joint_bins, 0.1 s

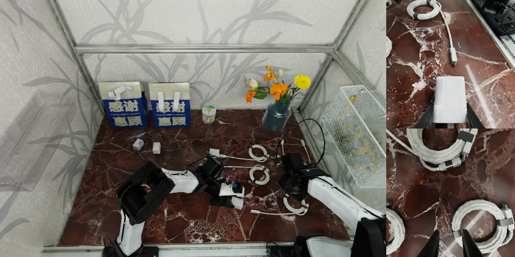R joints 7 72 39 -43 17 54, 236 -324 53, 26 -26 -93, -76 -65 -3, 29. L joints -47 110 57 -2 43 41, 193 -80 35, -24 -76 -61, -96 26 6, 35. Camera -111 84 875, 63 -1 -77, 0 -100 1

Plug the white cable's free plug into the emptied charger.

132 107 118 130 123 101 77 128 128 128 127 128 128 0
